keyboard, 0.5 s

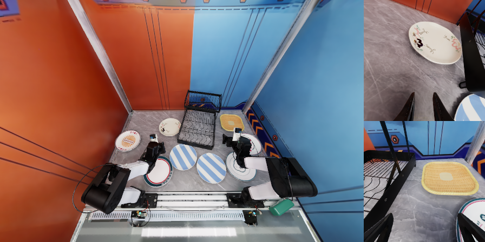R 361 698 446, 2 34 94, 100 2 -3, 95. L -160 734 397, 12 52 84, 96 -29 4, 29. Camera 795, 0 76 65, 100 0 0

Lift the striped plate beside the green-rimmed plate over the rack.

L> d61 r3 s26 k5 e5 l10 x1
